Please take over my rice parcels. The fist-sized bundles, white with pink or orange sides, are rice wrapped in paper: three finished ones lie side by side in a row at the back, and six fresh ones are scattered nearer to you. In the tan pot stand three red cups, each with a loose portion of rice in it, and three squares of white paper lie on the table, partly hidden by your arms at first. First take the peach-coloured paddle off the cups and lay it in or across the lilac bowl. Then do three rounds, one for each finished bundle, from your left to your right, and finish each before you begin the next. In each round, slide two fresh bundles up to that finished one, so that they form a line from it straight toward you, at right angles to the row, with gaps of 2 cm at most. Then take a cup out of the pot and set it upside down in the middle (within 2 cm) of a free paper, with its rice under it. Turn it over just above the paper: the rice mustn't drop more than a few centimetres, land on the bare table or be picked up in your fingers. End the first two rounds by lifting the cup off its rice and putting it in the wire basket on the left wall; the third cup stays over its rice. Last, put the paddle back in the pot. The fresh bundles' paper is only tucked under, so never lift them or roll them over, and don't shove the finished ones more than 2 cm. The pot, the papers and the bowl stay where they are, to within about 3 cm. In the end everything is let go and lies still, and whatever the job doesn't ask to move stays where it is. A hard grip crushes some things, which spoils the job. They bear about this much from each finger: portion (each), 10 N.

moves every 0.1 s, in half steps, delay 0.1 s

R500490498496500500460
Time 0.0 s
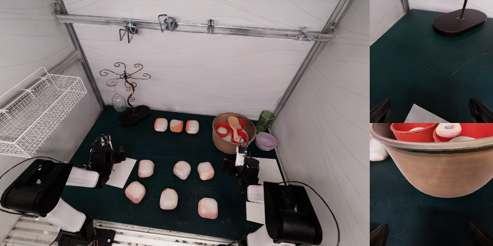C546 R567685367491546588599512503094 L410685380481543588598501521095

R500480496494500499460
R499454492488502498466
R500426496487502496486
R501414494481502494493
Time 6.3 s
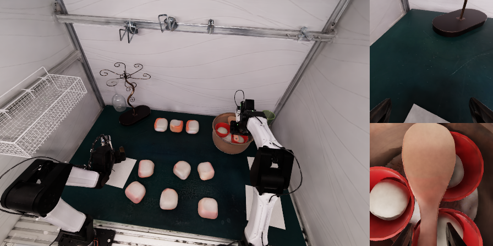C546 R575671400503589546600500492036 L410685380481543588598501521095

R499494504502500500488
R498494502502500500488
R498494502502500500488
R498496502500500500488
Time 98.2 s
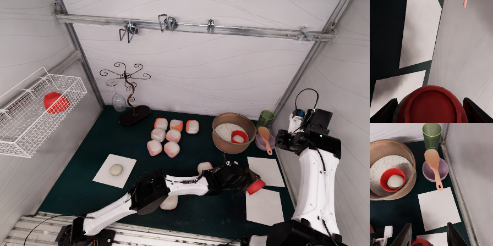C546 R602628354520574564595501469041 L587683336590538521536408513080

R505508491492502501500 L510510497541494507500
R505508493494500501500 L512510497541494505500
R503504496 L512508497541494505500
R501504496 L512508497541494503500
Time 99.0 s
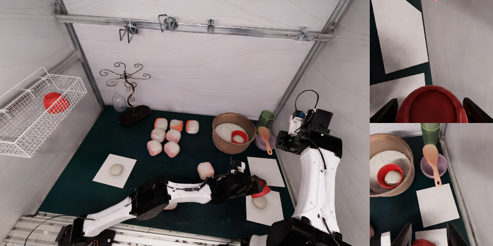C546 R603630353520577561595500469041 L589679331589533532540411480080

L509528491543496507500
L511530489549498506500
L510526485553500508500
L512524482555502507500
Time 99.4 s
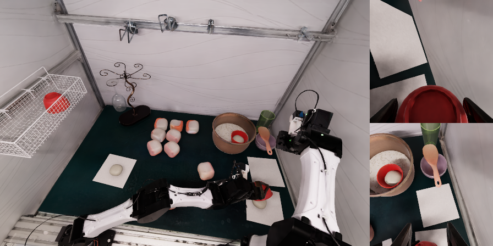C546 R603630353520577561595500469041 L591680329589528535541418460080

L512522480557504507500
L512526480558506509500
L514528480558508509500
L514530480558508511500
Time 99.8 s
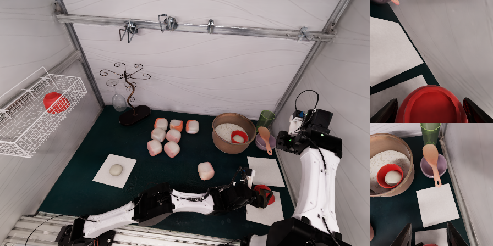C546 R603630353520577561595500469041 L593680325591522536540433438080

L513528478556510509500
L515526476554512511500
L515528474554516513500
L517530472552518516500
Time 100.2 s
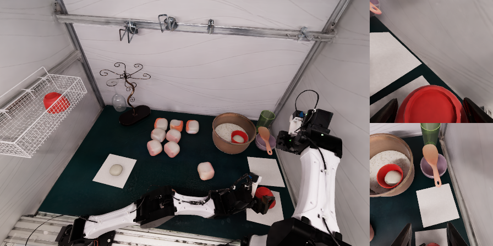C546 R603630353520577561595500469041 L595680322592518534538453421080

L516534470552522516500
L516538470549524518500
L516544470545526523500
L515550472542526527500
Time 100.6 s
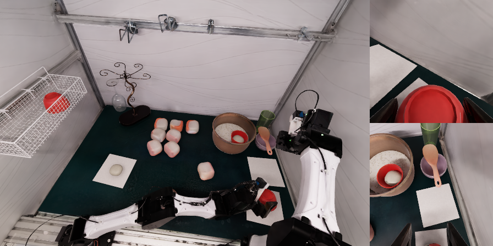C546 R603630353520577561595500469041 L598680319595517527530475408080

L511556474538524528500
L508560481529520527500
L504564485525516523500
L501566492519512522500
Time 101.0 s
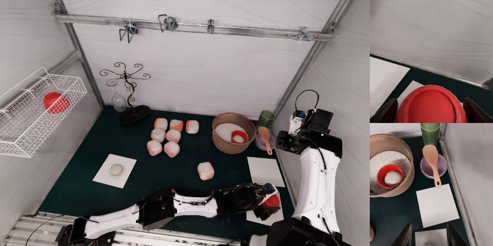C546 R603630353520576561595500469041 L600680315596521519521493402080

L500562496514508518500
L498556498508504513500
L498550500503500510500
L498548502501498508500
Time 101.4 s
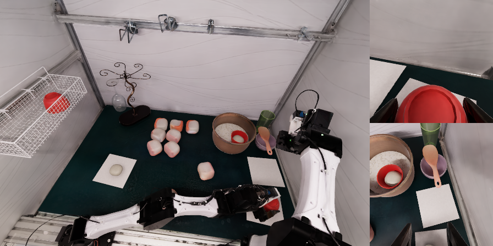C546 R603630353520576561595500469041 L600682314596524516516499401080

L498552502501498506500
L499554504501498506500
L497552504499498506500
L496552502499498508500
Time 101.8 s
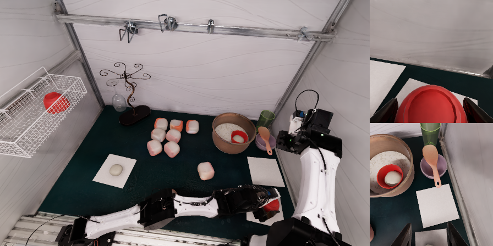C546 R603630353520576561595500469041 L600682314596523516516500401080

L494552503499498508500
L494552501497498508500
L494550503497498508500
L494552501497498508515
L494550503497498508515
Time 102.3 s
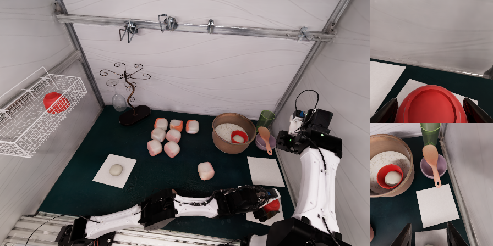C546 R603630353520576561595500469041 L600683314596523516516500401085

L494544503497498508510
L496514500
L498492498
L500490498
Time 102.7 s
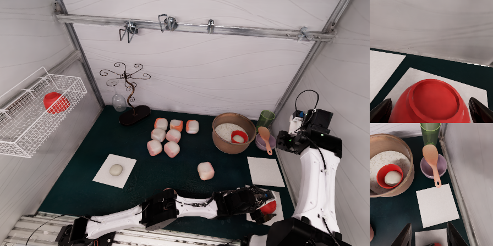C546 R603630353520576561595500469041 L599690315595527517517500402094

L500488498
L500488498
L500488498
L500488498
L500488498
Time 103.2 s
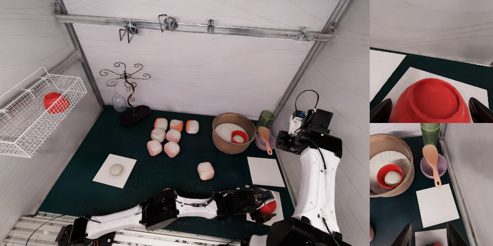C546 R603630353520576561595500469041 L599691315595527517518500402094

L500488498
L500488498
L502488498
L502488498
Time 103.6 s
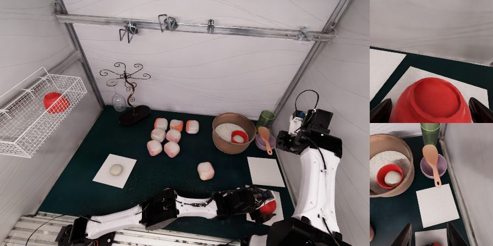C546 R603630353520576561595500469041 L599691315595527517518499402094

L502488498
L502488498
L502488498
L504488498
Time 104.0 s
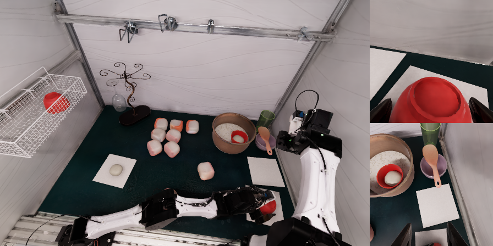C546 R603630353520576561595500469041 L599691315594528517518499402094

L504488498
L504488498
L504488498
L504488498
L504488498
L502490498
L502490500
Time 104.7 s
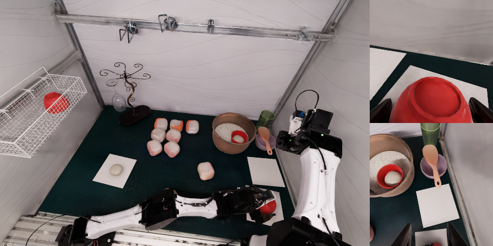C546 R603630353520576561595500469041 L599691315594529517518499402094

L502490498
L502490498
L502490498
L502490500
L502490500
L492488497
L479488495
L463486493
L453486492
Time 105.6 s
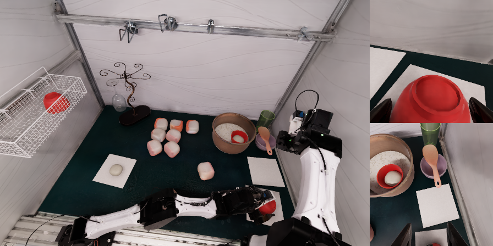C546 R603630353520576561595500469041 L596690314594529516517499401094

L438484489
L432484490503498494500
L447484494503498494500
L458480499503496492500
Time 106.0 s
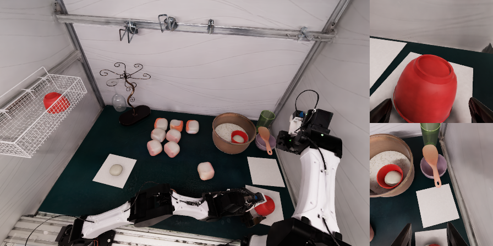C546 R603630353520576561595500469041 L585690311594531515516499401094

L462482503503496490500
L460490503503496494500
L464492504503496494500
L472490505501496494500
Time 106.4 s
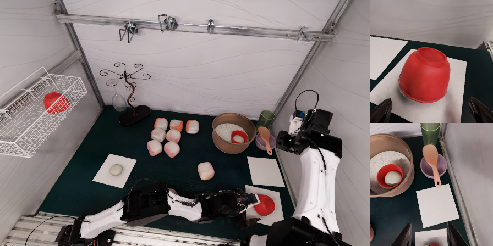C546 R603630353520576561595500469041 L579689310594529515516499401094

L479490507501496496500
L481492506501496496500
L479496507
L477500507
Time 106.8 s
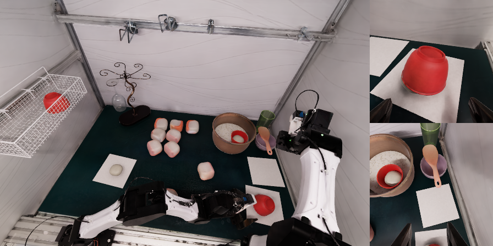C546 R603630353520576561595500469041 L576687310595528515516499401094

L479500507
L483500508
L489498507
L493498509
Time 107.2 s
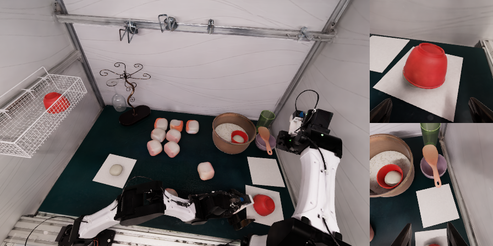C546 R603630353520576561595500469041 L574687309595528515516499401094

L495502509
L493504509
L493504509
L495504509
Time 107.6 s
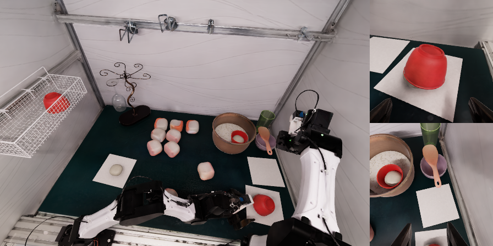C546 R603630353520576561595500469041 L574687309595527515516499401094

L497500508
L499498508
L499500506
L499502506
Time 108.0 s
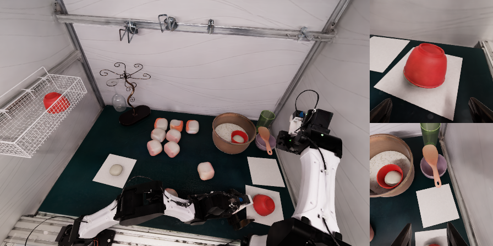C546 R603630353520576561595500469041 L574687309595527515516499401094

L499502506
L499502506
L499502504
hold
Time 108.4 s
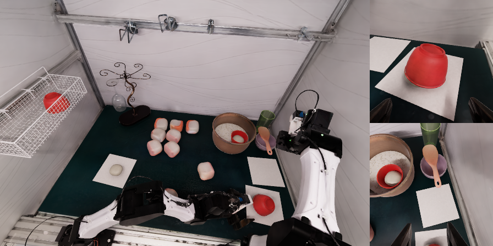C546 R603630353520576561595500469041 L574687310595527516517499401094

L506500501506500501500
L516498502510500503500
L539492503523500507500
L559490507536500512500
L569504506540500517500
L566548500542500527500
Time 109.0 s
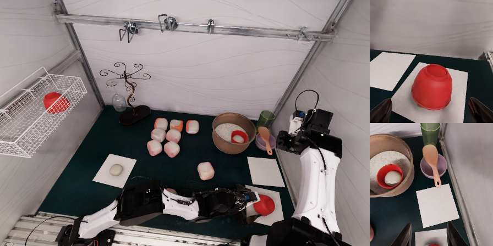C546 R603630353520576561595500469041 L582673312596518521519512403094

L558594499530500535500
L550612500519500536500
L532608500510502531500
L526594499505502526500
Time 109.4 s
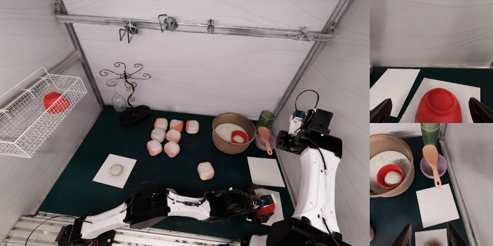C546 R603630353520576561595500469041 L591675313595521524519524405094

L526582497503502522500
L530574498502502518500
L524576497502502518500
L514582496500502518500
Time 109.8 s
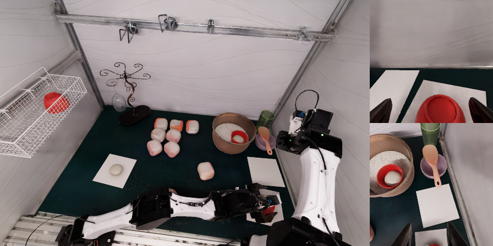C546 R603630353520576561595500469041 L596675314595522524518526405094

L512584497500502518500
L514580496500502518500
L518576496500502516500
L518576498500502516500
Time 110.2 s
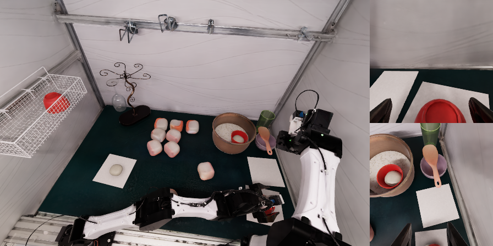C546 R603630353520576561595500469041 L598676314594523524518526405094

L512578497500502516500
L503582496500502518500
L499582494500502518500
L499578494500502516500
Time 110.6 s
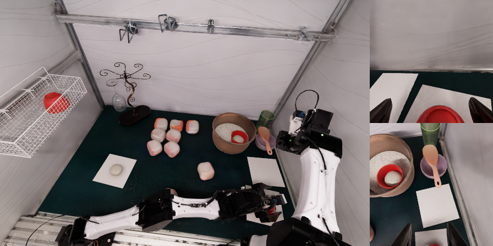C546 R603630353520576561595500469041 L600677315594524524518526405094

L499574494500502514500
L499572494500502514500
L499568494500502514500
L499550494499502510500
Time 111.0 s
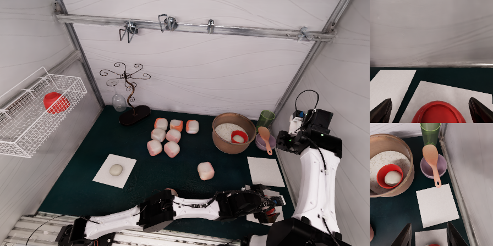C546 R603630353520576561595500469041 L600684314593528524516527405094

L500518496
L501492496500500498495
L503478496501500496495
L504478498501500496490
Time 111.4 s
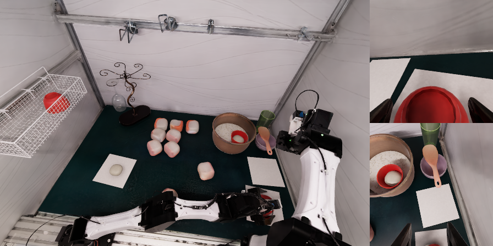C546 R603630353520576561595500469041 L599689314592532524515528405090

L504480498500500496490
L502484500500500496490
L500488500500500498490
L500492500500500498490
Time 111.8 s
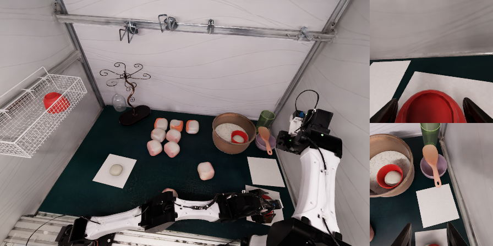C546 R603630353520576561595500469041 L599688314592531524515528405080

L500492500500500498495
L500492500500500498495
L500492500500500498495
L500492500500500498505
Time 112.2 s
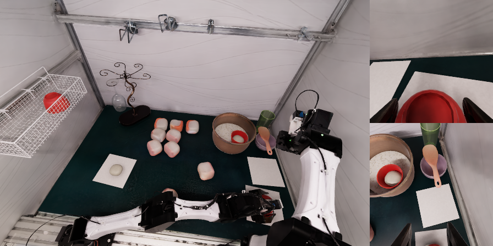C546 R603630353520576561595500469041 L599688314592531524515528405079

L500492500
L500492500
L500492500
L500494500
L500494500
L500494500
L500494500
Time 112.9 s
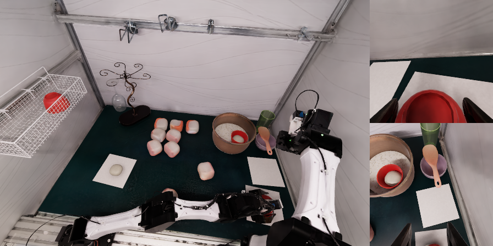C546 R603630353520576561595500469041 L600688314592530524515528405079

L500494500
L500494500
L500494500
L500494500
L500494500
L500494500
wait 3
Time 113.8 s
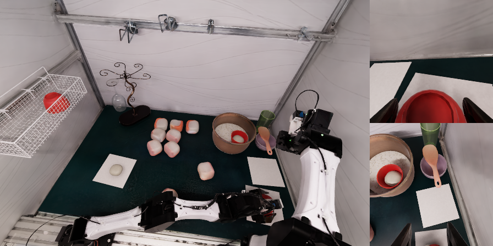C546 R603630353520576561595500469041 L600686314593530524515528405079

hold
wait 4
L497502504496500499500
L493500509493500495500
L488498518487500490500
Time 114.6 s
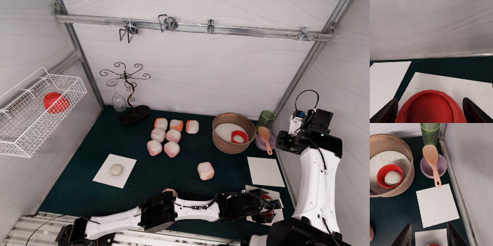C546 R603630353520576561595500469041 L599688314592531524515527405079

L487492526482500484500
L489494524475502479500
L491500525473500477500
L491506527471500477500
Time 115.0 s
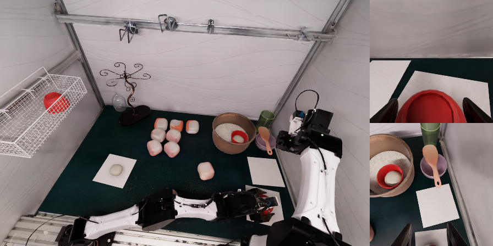C546 R603630353520576561595500469041 L597686315594526520516518403079

L491512525471500479500
L493506521475500479500
L496498517479500478500
L500492514486500482500
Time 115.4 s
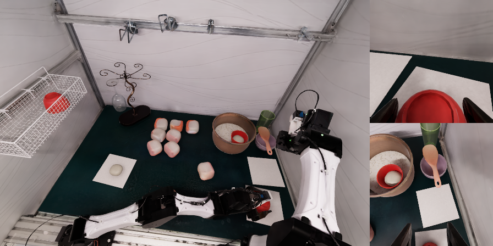C546 R603630353520576561595500469041 L595689317596523519518504402080

L499494512490500487500
L499498512495500491500
L499504512497500494500
L505504511
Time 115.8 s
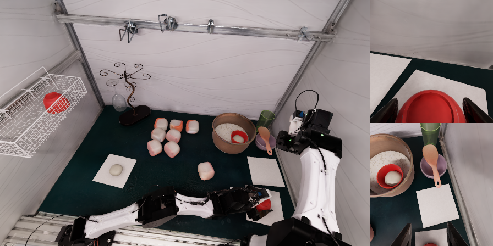C546 R603630353520576561595500469041 L596687317596520518518500402080

L509504511
L517504506
L521512504
L516534502
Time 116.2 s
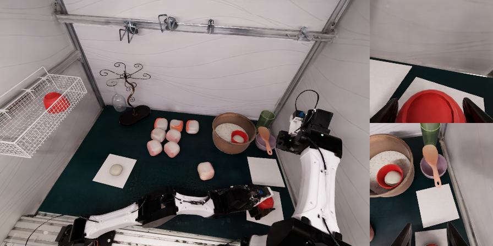C546 R603630353520576561595500469041 L598679317598513518518500402080

L512566501497500510500
L512588501496500515500
L512592501496500517500
L508586499498500514500
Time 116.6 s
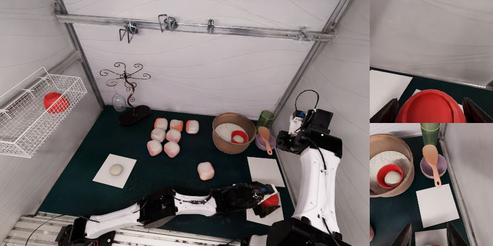C546 R603630353520576561595500469041 L600678317598512518518499402080

L504582500498500514500
L502576498498500512500
L502570498499500510500
L502568498499500510500
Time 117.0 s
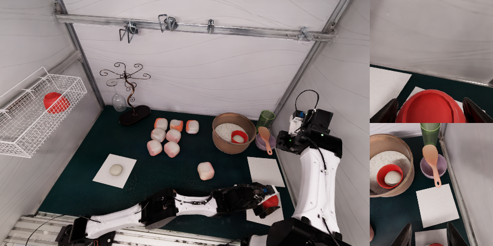C546 R603630353520576561595500469041 L601680318597513518518499402080

L502568498499500510500
L502566498499500510500
L500568498499500510500
L498564498497500510516
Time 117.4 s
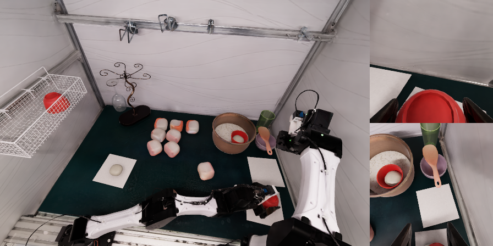C546 R603630353520576561595500469041 L601682318597514518518499402080

L498552498499500508516
L498540498499500508511
L500516498
L502490498
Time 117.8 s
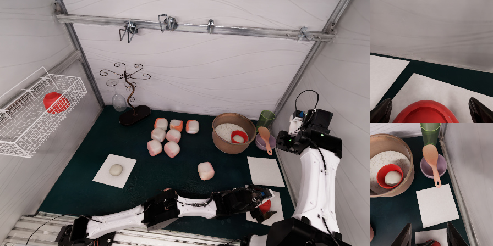C546 R603630353520576561595500469041 L600692317596520518518499402094

L502476500
L502474500
L502476500
L502476500
L502476500
L502478500
L502478500
L502478500
L502478500
L502480500
L502482500
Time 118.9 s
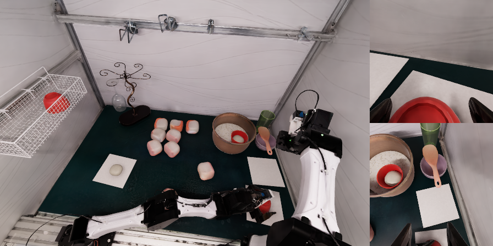C546 R603630353520576561595500469041 L600691317596519518518499402094

L502484500
L502484502
L502484500
L500488500
L500492500
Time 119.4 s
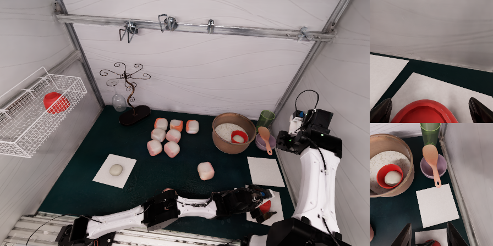C546 R603630353520576561595500469041 L601689317597518518518499402094

hold
L500506500
L498512500
L498512500
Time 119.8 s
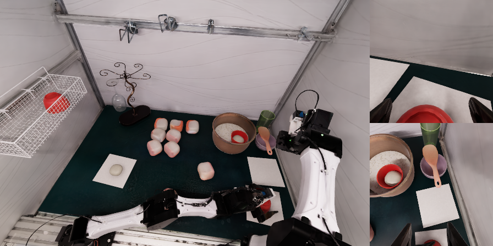C546 R603630353520576561595500469041 L601688317597517518518499402094

L498512500
L498512500
L498512500
L498512500
L498512500
L500510500
L492512501499500504500
L486514500499500506500
L476516503499500510500
L472498503499500508500
L482484504
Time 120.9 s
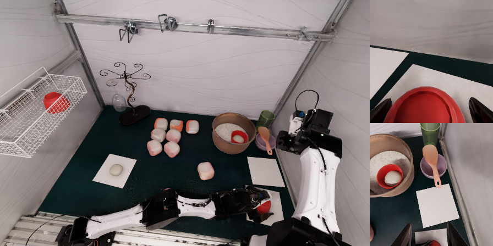C546 R603630353520576561595500469041 L597695317595525518518500402094

L493480507
L499480508
L499492508
L499496508
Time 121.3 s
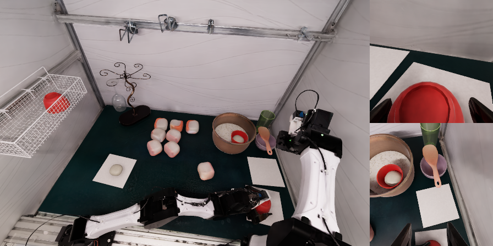C546 R603630353520576561595500469041 L596693316595524518518500402094

L499492508
L499492508
L499492508
L499492506500500500491
L500494502500500500491
L500494502500500500482
